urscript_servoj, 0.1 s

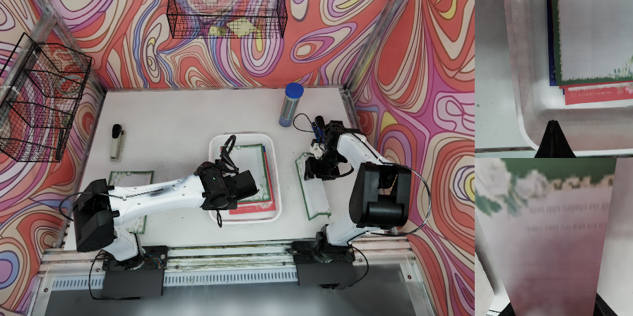R joints -6 91 57 -60 -10 -6, 245 -303 66, -5 17 -98, -2 -98 -17, 50. L joints -70 94 72 -61 -17 -67, 154 25 121, 30 0 -95, -2 -100 -1, 0. Camera -128 -10 900, 49 -3 -87, -3 -100 1
servoj([-0.1078, 1.5903, 0.9866, -1.0454, -0.1672, -0.1026]) # right
rq_move(114) # right
servoj([-1.2195, 1.6475, 1.2547, -1.0672, -0.2936, -1.1704]) # left
rq_move(255) # left

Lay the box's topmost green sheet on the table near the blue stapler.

servoj([-0.1055, 1.5973, 0.9484, -0.9611, -0.1797, -0.1184]) # right
rq_move(131) # right
